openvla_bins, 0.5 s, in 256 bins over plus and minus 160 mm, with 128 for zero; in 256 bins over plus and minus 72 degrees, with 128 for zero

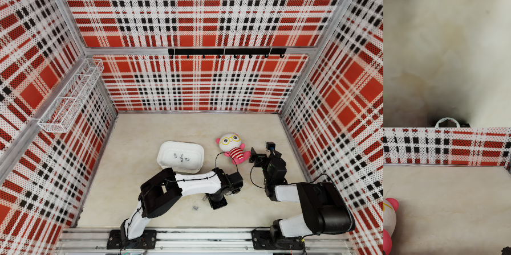R 360 115 906, 7 -61 79, 100 2 -7, 87. L 106 353 839, -1 64 77, 32 73 -60, 16. Camera 886, 0 -64 -77

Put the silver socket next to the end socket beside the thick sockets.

128 128 128 128 128 128 255 108 108 108 128 126 126 0
